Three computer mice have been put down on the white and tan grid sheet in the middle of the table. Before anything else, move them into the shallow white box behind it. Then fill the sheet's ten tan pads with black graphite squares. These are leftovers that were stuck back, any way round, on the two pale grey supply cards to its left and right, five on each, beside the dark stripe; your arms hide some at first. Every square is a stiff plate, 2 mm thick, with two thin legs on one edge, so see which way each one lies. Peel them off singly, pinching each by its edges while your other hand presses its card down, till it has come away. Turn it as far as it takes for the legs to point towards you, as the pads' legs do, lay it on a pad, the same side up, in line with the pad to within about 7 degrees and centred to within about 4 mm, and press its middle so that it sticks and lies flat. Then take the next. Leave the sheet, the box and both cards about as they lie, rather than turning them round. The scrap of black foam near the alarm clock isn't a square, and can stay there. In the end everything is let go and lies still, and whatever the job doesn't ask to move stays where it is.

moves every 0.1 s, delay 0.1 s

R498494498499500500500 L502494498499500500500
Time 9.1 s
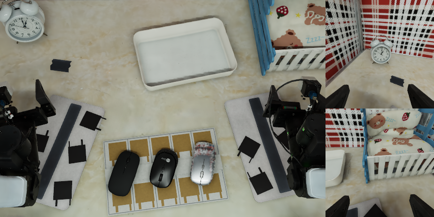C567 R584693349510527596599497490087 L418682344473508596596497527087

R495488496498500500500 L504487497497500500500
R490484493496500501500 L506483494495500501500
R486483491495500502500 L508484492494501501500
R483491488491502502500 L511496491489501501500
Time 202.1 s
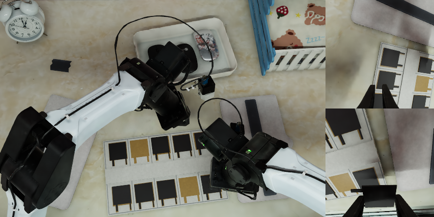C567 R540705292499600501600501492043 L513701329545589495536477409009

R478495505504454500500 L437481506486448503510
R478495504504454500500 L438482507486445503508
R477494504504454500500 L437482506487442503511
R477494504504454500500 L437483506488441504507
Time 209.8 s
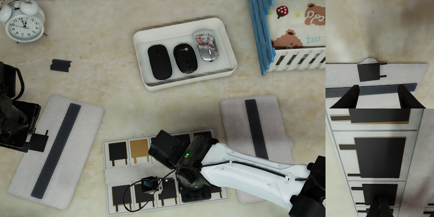C567 R522716292504600501488500599000 L421704324498599514520487597056

R499513498
R500513498
R496499500501500502500
R493485502503500506500
R489472505506500510500 L501502499
R485460508509500515500 L502503498498500500500
R481459510509502514500 L501507497497500499500
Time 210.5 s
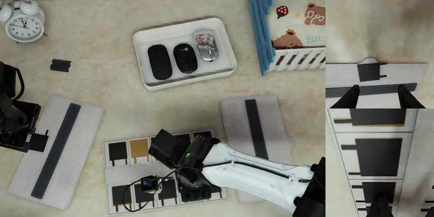C567 R521713292501600503488497599000 L421704324498599514520487597056

R480465510507503512500 L501511496495500499500
R469478517506507512500 L501513496495500499500
R459486523506510514500 L502513495495500499500
R444490533507515519500 L501512495495500499500
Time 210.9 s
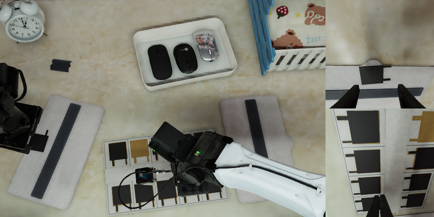C567 R515704297489599511492489599000 L421708323499600508520492598056

R432493540508518522500 L501512495495500499500
R424492544508519526500 L501512495495500499500
R419489547509520529500 L501511495495500499500
R417486548508520531500 L501509496496500499500
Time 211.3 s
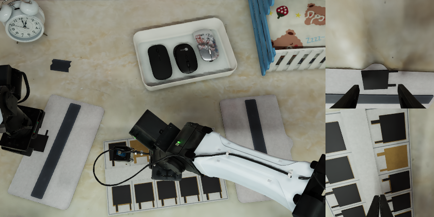C567 R499705307478596518508483598000 L422712321500600503520497598056

R416484548508520532500 L501507497497500500500
R416482548507519533500 L501506497
R416481548506518534500 L501505497498500500500
R416479548505518535500 L501505497
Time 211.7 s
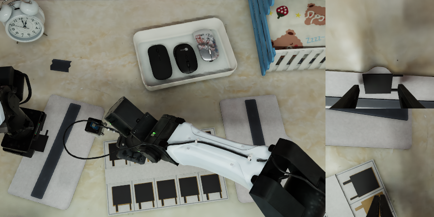C567 R477707320461587529529482594000 L422714320500600500520500598056

R417478548504517536500 L501505497
R421478545504515535500 L501505497498500500500
R426479541503513534500 L501505498
R441489531502510529500 L501505497
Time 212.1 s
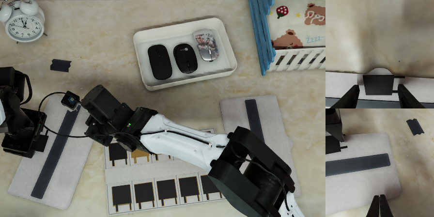C567 R456708334446574539548489587000 L422715320500600499520501598056

R455499522502508524500 L501503498
R470505512502505518500 L501502499
R478505507502503514500 L501503499
R482493505503501512500 L501503499
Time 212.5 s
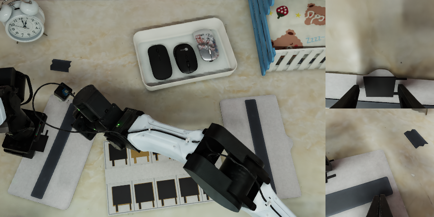C567 R446715340439567543555497583000 L422715320500600498520502598056

R484484504504501511500 L501503498
R486485503503500509500 L500503498
R487487502502500509500 L500502497
R488488501502500508500 L500502496
